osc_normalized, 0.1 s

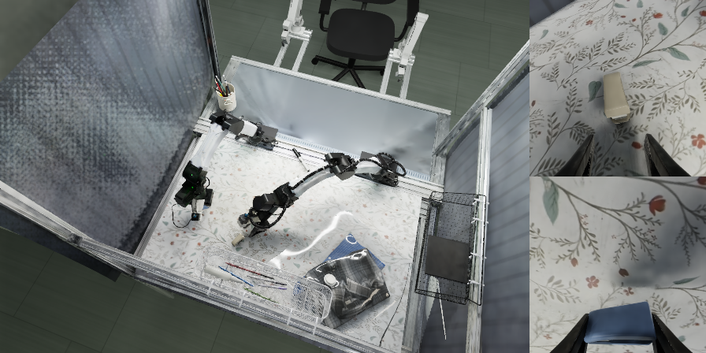R 421 -403 50, 10 5 -99, 24 -97 -2, 57. L 464 -173 35, 64 -42 -64, -64 -76 -14, 44. Camera 866 33 1448, -43 -14 -89, -32 95 0

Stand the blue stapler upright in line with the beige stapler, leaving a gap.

[0.033, -0.016, 0.001, 0.029, -0.095, -0.004, -0.14, -0.087, 0.029, 0.012, 0.064, 0.021, -0.092, 0.06]
